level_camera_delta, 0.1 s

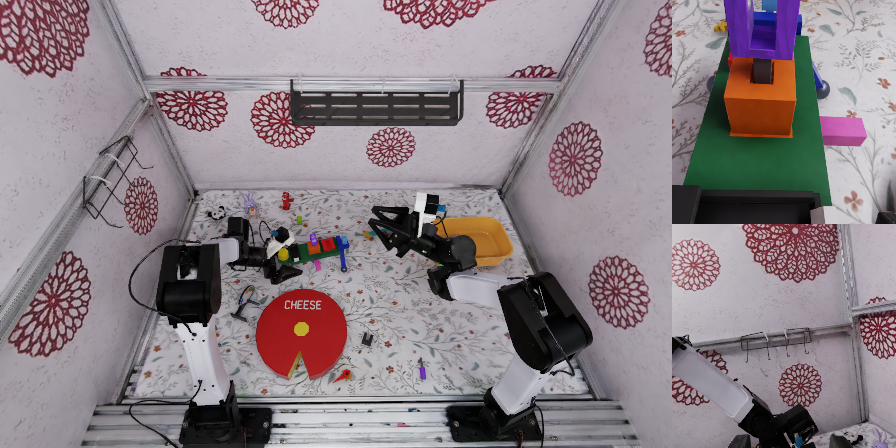R 91 555 478, -89 -38 26, 23 13 96, 37. L -119 825 542, 87 45 20, 26 -6 -96, 84. Camera 885, 0 77 64, 100 0 0

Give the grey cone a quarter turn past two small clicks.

R500500500500500500501 L499490510511501501501
